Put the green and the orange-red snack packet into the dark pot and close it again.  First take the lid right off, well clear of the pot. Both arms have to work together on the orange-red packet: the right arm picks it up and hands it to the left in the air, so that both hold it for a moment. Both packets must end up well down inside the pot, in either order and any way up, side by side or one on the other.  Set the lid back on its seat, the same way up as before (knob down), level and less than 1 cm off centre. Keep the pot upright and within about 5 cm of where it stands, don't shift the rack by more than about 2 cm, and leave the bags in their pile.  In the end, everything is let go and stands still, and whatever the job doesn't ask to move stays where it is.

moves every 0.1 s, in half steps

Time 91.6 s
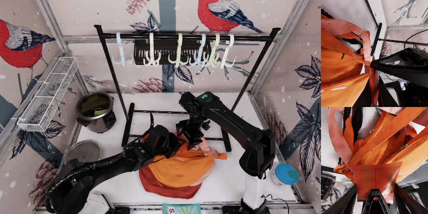C550 R526680346470593479551498414072 L527680347575548546541412525009

L498504498
L498504498
L498504498
L498504498
L500504498
L498504498
L500504498
L500504498
L498504498
L500504498
L500504498
L500504498
L500504498
L500504498
L500504498
L500504498
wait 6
R500498500500500500518
R500500500500500500518
R500500500500500500511
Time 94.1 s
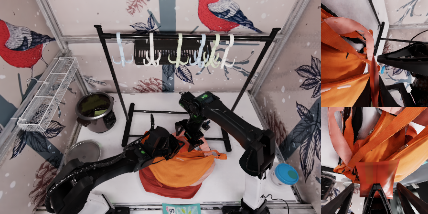C550 R526681346470593479551498414089 L526682346574551544544414526009

L503484507
L506478509503498493500
L504478511503498493500
L504478509503498493500
L506478509503498493500
L503480507503498493500
L501482506503498495500
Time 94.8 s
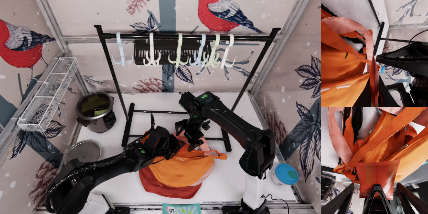C550 R526681346470593479551498414089 L526682346574550544543414526009

R500498500 L485486495
L471488485
R500496500 L448480471
R500496500 L429484461
R500494500 L434496462497500505500
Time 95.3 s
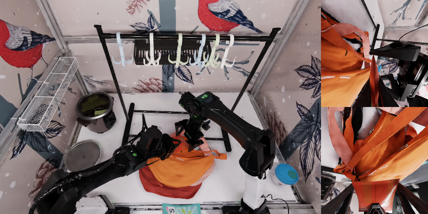C550 R526681346470593479551498414089 L520674343576545548538410523009

R506492501 L430500465496502511500
R513490502 L423506472495500517500
R516488501 L416506476496498521500
R533486502 L408508489497494527500
R545484503 L410512497498494533500
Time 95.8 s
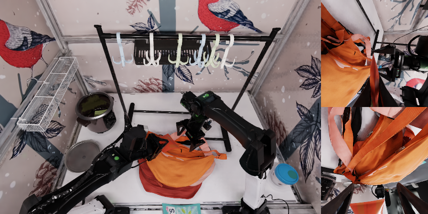C550 R527680347470593479550497414089 L507668341572546551541411522009

R557482501 L409508505501494536500
R544486496 L436510498499500529500
R549490492 L435510498501500528500
R558492493 L429510504502498530500
R572494492 L415502512505494534500
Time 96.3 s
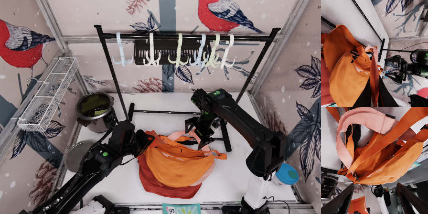C550 R536678348469593480550498413089 L492667345560555557553418523009

R560492494 L436500504503498528500
R551492492 L436500504503500528500
R545494491500492500500 L428504506504498532500
R549496489500494500500 L411500515505494534500
R539494490 L434500507503498528500
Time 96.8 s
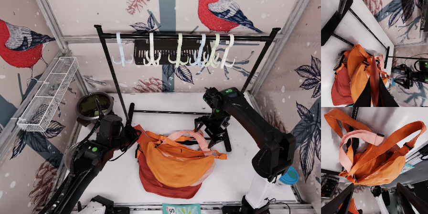C550 R548677349468593480549498413089 L476663350545560565564427523009

R525494491 L436502508503498528500
R510496490500494498500 L433504511502500530500
R504498491498494498500 L418502520503496534500
R504498491 L438502514501498528500
R502500491 L444506517497502529500
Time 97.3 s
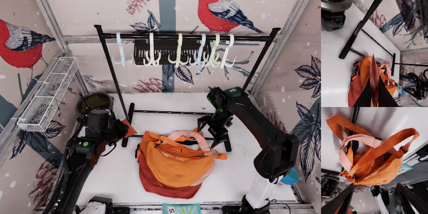C550 R550676349468593481550499413089 L463661355533563570573435523009

R503498493 L437506522496504531500
R503498493 L423504535495502536500
R503500493 L441506522495504527500
R503500493 L447506522493506528500
R503498493 L442506526492506530500
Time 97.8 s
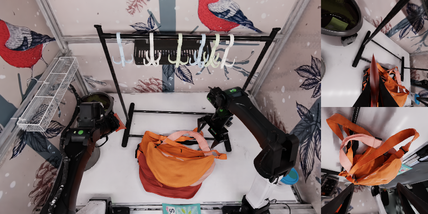C550 R550676349468593480551499414089 L452660361522567571582448524009

R503498493 L428504540492506534500
R503498493 L444508527493506528500
R503498493 L444510525492506530500
R503498493 L438508528490506531500
R503498493 L426502541490504534500
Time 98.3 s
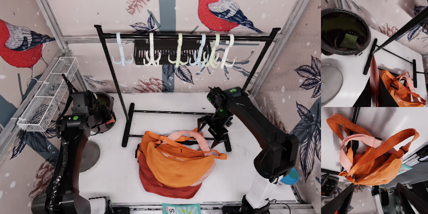C550 R550676349468593480551499414089 L440658370512571570590462523009

R502498491 L441508530491504528500
R502500491 L442512528489504529500
R502500491 L439512530487504529500
R502500491 L427508545488502533500
R502500491 L443514531489502527500
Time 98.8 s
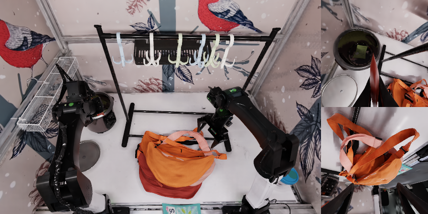C550 R550676349468593481551500414089 L427656381499573568595480523009

R502500491 L445518531487500525500
R502500491 L444518539484498523500
R503500493 L433516554483496526500
R503500493 L446522537484496521500
R503500493 L449536532478496521500
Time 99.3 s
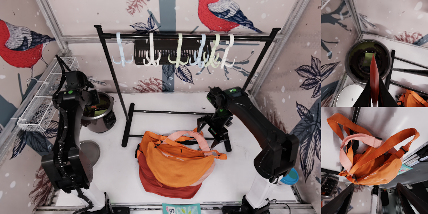C550 R550676349468593481551500414089 L417657392488575565597494525009

R503500493 L450542534476494521500
R503500493 L449540542476492521500
R505500493 L451566532469490520500
R505500493 L457586521463488519500
R503500493 L471574506468490514500
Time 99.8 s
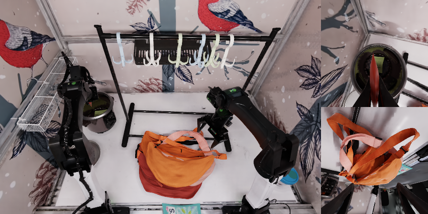C550 R550676349468593481551500414089 L408664401476580555595508530009

R503500493 L475582499466490513500
R503500493 L484588493464490513500
R504500491 L489572494469492510500
R504500491 L491580494469492508500
R504500491 L488578490469490508500
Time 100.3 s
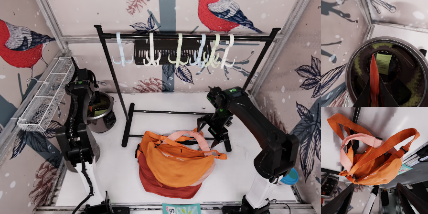C550 R550676349468593481551500414089 L405677403469585542593519532009

R504500491 L490562490475490507500
R504500491 L492562489474492505500
R504500491 L493558487476492505500
R502500491 L493548487478494504500
R504500491 L497548484478494502500
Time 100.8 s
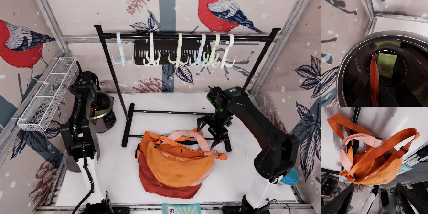C550 R550676349468593481551500414089 L404684404465588534592524532009

R504500491 L497546486478496502500
R502500491 L497544486480496502500
R502500491 L499544484480496502500
R504500491 L501544482480496502500
R504500491 L499542484480496502500
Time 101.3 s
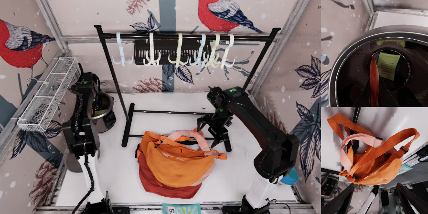C550 R550676349468593481551500414089 L403688405464589529591526532009

R502500491 L499544486480496502500
R502500491 L499538484482496501500
R504500491 L502534481484496501500
R504500491 L502528479486496501500
R504500491 L502524481488496500500
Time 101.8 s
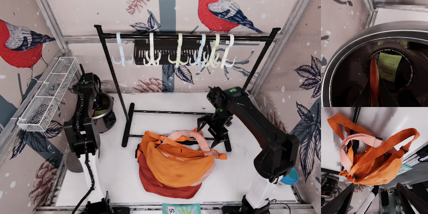C550 R550676349468593481551500414089 L402690405464589527591527532009

R504500491 L502524481488496500500
R502500491 L502524481486496501500
R502500491 L503524483488498500500
R504500491 L502522487490498500500
R502500491 L500512492
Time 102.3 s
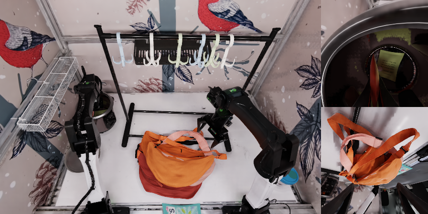C550 R550676349468593481551500414089 L403692403463590522590529531009

R502500491 L499506494
R502500491 L500504498
R504500491
R502500491
R502500491
R502500491
R504500491
R504500491
R504500491
R504500491
R502500491
R504500491
R502500491
R502500491
R502500491
R504500491
R504500491
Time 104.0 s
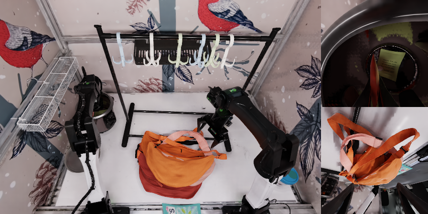C550 R550676349468593481551500414089 L403693403463591521590529531009

R502500491 L500500500500500500524
R502500491 L500500500500500500524
R504500491 L500500500500500500515
R502500491
R502500491
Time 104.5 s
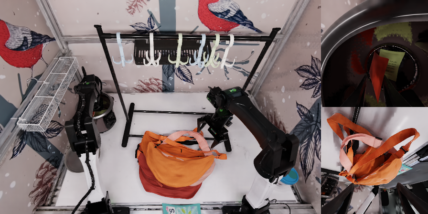C550 R550676349468593481551500414089 L403693403463591521590529531032

R503500493
R503500493
R503500493
R503500493 L500498500
R503500493 L500496500
R503500493 L502484498506502499500
R503500493 L506472497510502498500
R503500493 L509446494518504497500
R503500493 L511406496530506496500
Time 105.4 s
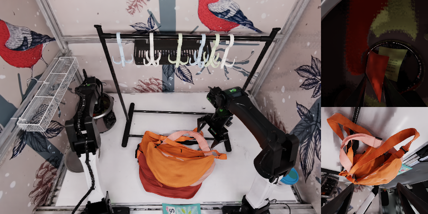C550 R550676349468593481551500414089 L404696401464591519591529531032

R503500493 L516364497544510494500
R503500493 L518342499553512492500
R503500493 L522344490553518492500
R503500493 L523358481551520492500
R502500491 L523394461537522501500
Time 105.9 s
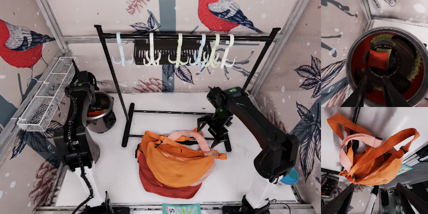C550 R550676349468593481551500414089 L408674396471586543594517530032

R502500491 L524418446528522509500
R503500493 L521440453518520511500
R503500493 L520454447514518518506
R503500493 L520462443508516523505
R503500493 L525474428503516528500
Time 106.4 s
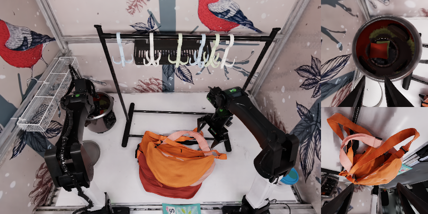C550 R550676349468593481551500414089 L411671384470583547595522523037

R503500493 L515464450507512525500
R503500493 L509466449507512527500
R503500493 L505474442504512530500
R503500493 L510486427500512533500
R502500491 L511486422499514537500
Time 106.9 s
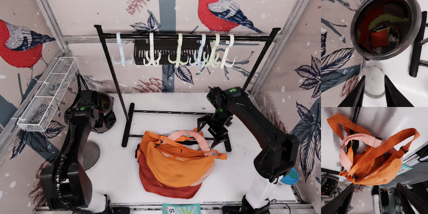C550 R550676349468593481551500414089 L416673368461581545592538512037

R502500491 L508486425499514539500
R503500493 L503488432499512537500
R503500493 L501494431499512539500
R503500493 L501500431497512539500
R502500491 L502500435499510537500
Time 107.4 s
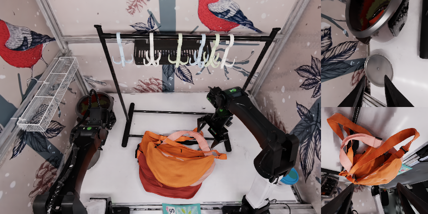C550 R550676349468593481551500414089 L419677353451575543584555500037

R502500491 L499508441497510539500
R503500493 L499520443496510542500
R503500493 L497518454497508535500
R502500491 L494522460497508537500
R502500491 L494528467499508539500
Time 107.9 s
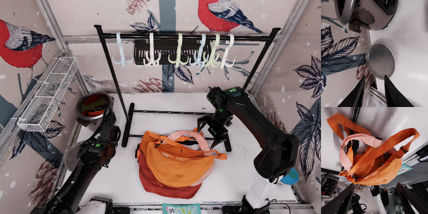C550 R550676349468593481551500414089 L421687341438566542567572485037

R503500493 L495526473501508535500
R505500493 L495524476500508531500
R503500493 L495512483505506527500
R503500493 L497514484505506526500
R505500493 L497512484507504523500
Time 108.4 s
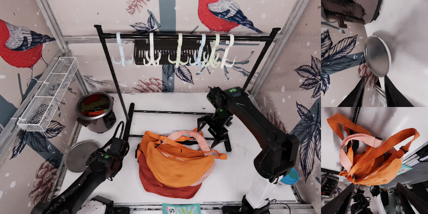C550 R550676349468593481551500414089 L422695335431559543553581474037

R503500493 L495500493509500517500
R503500493 L495498495509500513500
R502500491 L495498497508498511500
R503500493 L497502494508500511500
R503500493 L498504492506500511500
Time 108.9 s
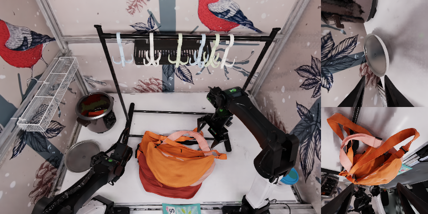C550 R550676349468593481551500414089 L422699332427553544544585471037

R503500493 L498502492508500511500
R502500491 L497502494508498509500
R502500491 L495500495508498509500
R503500493 L495494497509498506500
R503500493 L498490500509498504500
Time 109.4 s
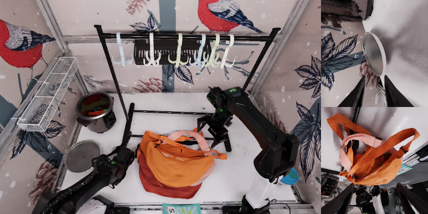C550 R550676349468593481551500414089 L422701331426550544540586470037

R503500493 L496488501509498502500
R502500491 L496488501509498502500
R502500491 L496488501508498500500
R505500493 L496488501508498500500
R503500493 L496490501508498500500
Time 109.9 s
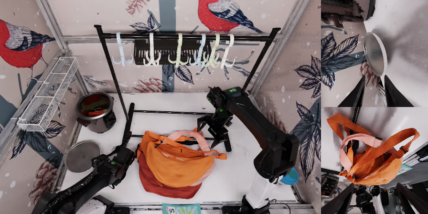C550 R550676349468593481551500414089 L422700331425549545540587472037

R502500491 L498494500
R503500493
R503500493
R503500493
R502500491
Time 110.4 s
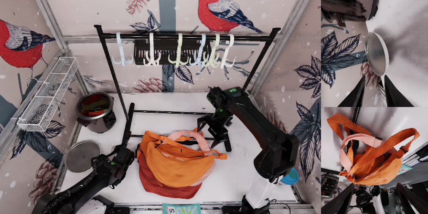C550 R550676349468593481551500414089 L422700331425547546540588474037

R503500493
R503500493
R503500493
R503500493
R503500493
R503500493
R503500493
R503500493
R502500491
R503500493
R503500493
R503500493
R503500493
R503500493 L498516500503500506500
R503500493 L496534503506500511500
R503500493 L493550503509500517500
R505500493 L492550510516500517500
R503498493 L497528517519500513500
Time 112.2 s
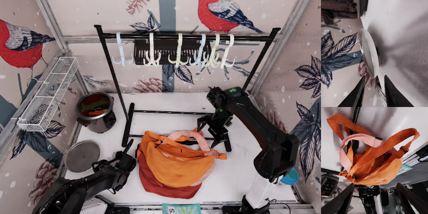C550 R550676349468593481551500414089 L420710329421541545531591472037

R502498491 L495516527520500508500
R502498491 L492508532519500504500
R504498491 L490506524513500504500
R503498493 L486500523509500502500
R502498491 L487494527508500500500
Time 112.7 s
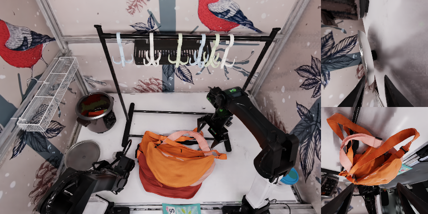C550 R550676349468593481551500414089 L418713332420536548529593479037

R502498491 L484496523
R502498491 L488498521
R502498491 L490500520
R502500491 L490500520
R504498491 L490502522
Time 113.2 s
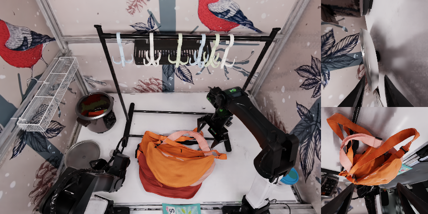C550 R550676349468593481551500414089 L415713334419534547528594481037

R505498493 L496502519498506498500
R505498493 L501502516498506498500
R502498491 L503502514499506496500
R502498491 L502502512
R505498493 L502504508
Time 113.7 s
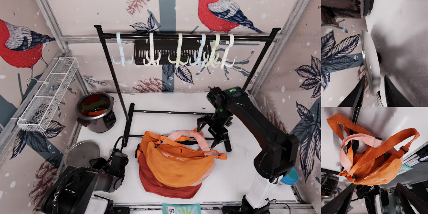C550 R550676349468593481551500414089 L414712335419534548528594480037

R502498491 L502504508
R502498491 L501504506
R505500493 L501502504
R503500493
R503500493
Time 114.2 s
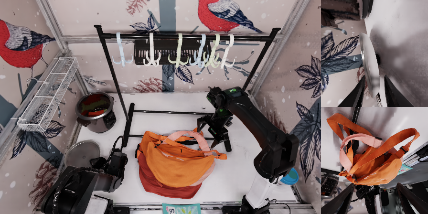C550 R550676349468593481551500414089 L414713336421535549529593480037

R502500491
R503498493
R502498491
R502498491
R505500493
R502500491
R502500491
R503500493
R503498493
R503500493
R502500491
R503500493
R505500493
R502500491
R502500491
R503500493
R503500493 L500494500500500502485
R503500493 L500490500500500502485
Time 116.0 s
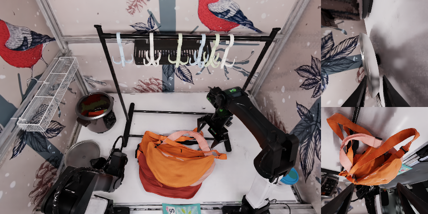C550 R550676349468593481551500414089 L414713336421535549529593480027

R503500493 L500482500500500502480
R503500493 L500478500498500502488
R503498493 L498472500496500503491
R503500493 L498472502494500501493
R505500493 L497472505494500501487
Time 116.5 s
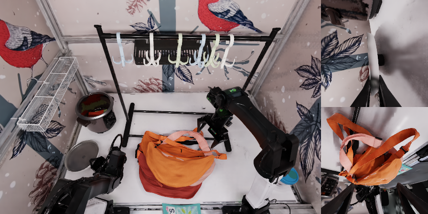C550 R550676349468593481551500414089 L414708336420534550530594483013

R503500493 L498478502490502502488
R502500491 L499482504493502503488
R503498493 L502482508496502503488
R503500493 L502484512
R503500493 L502484512
